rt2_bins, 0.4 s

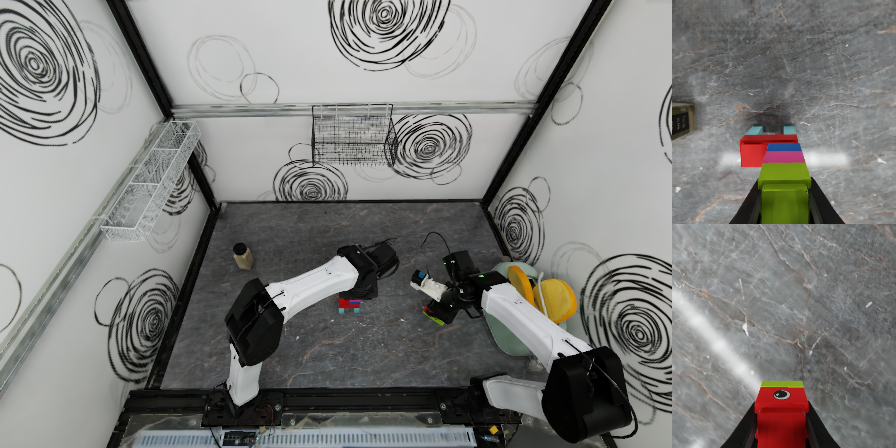R 233 -219 86, 20 24 -95, 76 -65 -1, 31. L 272 5 120, 28 1 -96, 1 -100 0, 31. Camera -125 65 894, 65 0 -76, -1 -100 0

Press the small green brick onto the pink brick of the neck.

0 128 128 128 128 128 128 255 122 130 109 138 141 128 255
